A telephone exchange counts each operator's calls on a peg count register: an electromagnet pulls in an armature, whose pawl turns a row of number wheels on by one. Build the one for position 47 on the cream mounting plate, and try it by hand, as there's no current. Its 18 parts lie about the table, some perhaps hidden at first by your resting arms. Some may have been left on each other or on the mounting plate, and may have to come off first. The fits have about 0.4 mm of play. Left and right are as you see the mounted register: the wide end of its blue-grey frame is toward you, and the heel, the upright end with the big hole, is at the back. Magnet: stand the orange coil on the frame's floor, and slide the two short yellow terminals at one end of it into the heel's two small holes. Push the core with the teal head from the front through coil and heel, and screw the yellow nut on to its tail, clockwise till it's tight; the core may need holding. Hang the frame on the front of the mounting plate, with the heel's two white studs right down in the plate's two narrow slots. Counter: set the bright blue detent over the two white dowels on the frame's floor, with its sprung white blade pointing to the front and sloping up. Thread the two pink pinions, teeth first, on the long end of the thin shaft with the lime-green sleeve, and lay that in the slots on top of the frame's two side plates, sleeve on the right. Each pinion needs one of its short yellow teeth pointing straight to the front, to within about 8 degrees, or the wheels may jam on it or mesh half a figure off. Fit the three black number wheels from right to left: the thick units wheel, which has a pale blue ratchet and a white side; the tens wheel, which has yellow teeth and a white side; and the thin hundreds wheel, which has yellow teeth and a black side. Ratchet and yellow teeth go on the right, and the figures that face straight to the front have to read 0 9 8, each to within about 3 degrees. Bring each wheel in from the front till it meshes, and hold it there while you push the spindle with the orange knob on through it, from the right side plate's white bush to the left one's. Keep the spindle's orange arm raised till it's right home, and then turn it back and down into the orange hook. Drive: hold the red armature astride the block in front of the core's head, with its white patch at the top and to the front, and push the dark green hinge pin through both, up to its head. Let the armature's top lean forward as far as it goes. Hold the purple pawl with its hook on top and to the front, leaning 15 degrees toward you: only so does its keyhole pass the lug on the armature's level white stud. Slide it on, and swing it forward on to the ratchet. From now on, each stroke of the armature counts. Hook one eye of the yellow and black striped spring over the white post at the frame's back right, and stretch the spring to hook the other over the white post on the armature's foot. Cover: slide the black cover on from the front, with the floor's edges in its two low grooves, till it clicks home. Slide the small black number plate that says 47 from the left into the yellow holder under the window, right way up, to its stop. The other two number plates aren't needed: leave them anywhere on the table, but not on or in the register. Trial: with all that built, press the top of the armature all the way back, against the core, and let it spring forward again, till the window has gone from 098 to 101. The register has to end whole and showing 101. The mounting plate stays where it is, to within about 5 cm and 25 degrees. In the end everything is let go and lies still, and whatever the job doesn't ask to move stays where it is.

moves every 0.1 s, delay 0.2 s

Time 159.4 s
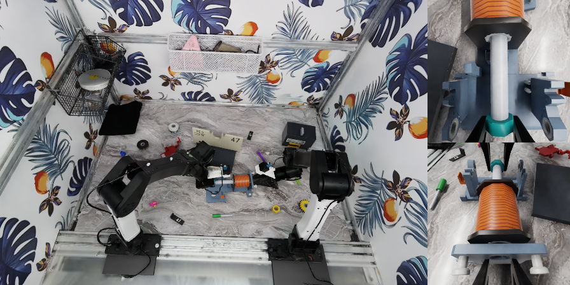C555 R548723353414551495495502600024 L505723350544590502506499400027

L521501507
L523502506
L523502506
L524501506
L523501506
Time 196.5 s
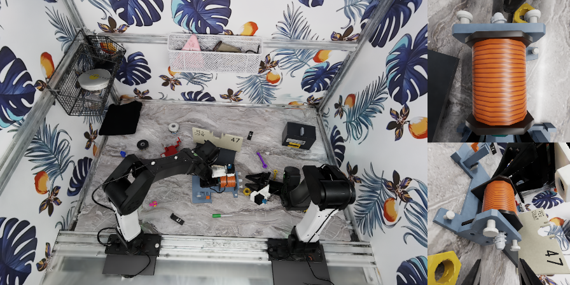C555 R541717352411525537497415552039 L509723351544590502506499400026

R502496495471506505500
R502500496470507505500
R501497499472507505500
R501496500473507505500
R501496501473507505500
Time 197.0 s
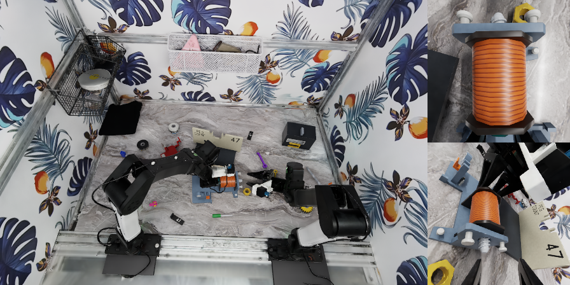C555 R541713351412531535505431572039 L509723351544590501506499400026

R501496500473508504500
R501496500473508504500
R501496500473509504500
R502496501474509504500
R502496501474509503500
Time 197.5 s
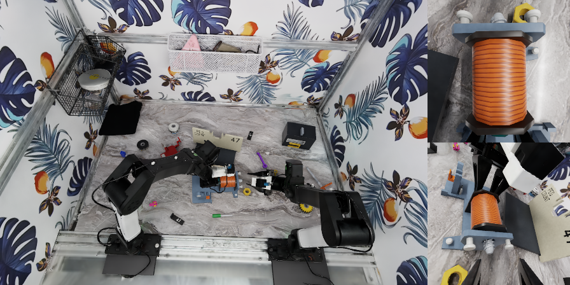C555 R541712351414539533513455588039 L509723351544590501506499400026

R501495501474510503500
R501495501475510503500
R501495500475510503500
R502495500475511503500
R501494501475511502500
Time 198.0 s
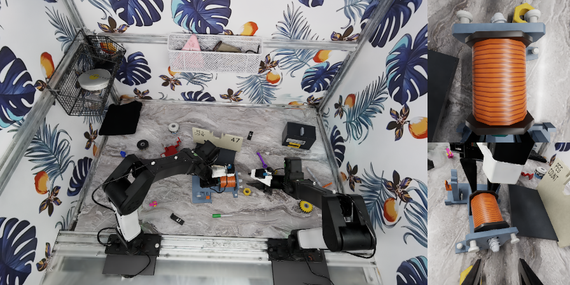C555 R542713350417547529524482596039 L509723351544590501506499400026

R501494501476511502500
R501494502476512502500
R502494501476512502500
R501494501476512501500
R501494502476512501500
